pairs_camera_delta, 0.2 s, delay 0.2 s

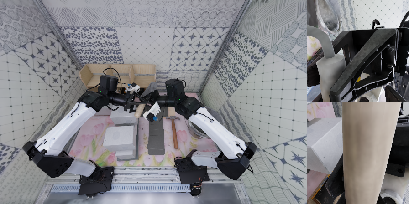R -53 -3 533, -91 1 41, -32 -66 -68, 27. L -50 17 496, 96 25 10, 21 -48 -85, 64. Camera 804, 0 -63 -78

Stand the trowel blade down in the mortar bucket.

R: position x=+1 y=+2 z=+5 rotation rx=-0.7 ry=+1.5 rz=+0.3 grip=-27 | L: position x=-2 y=+1 z=-8 rotation rx=-0.5 ry=+1.0 rz=+0.0 grip=+1
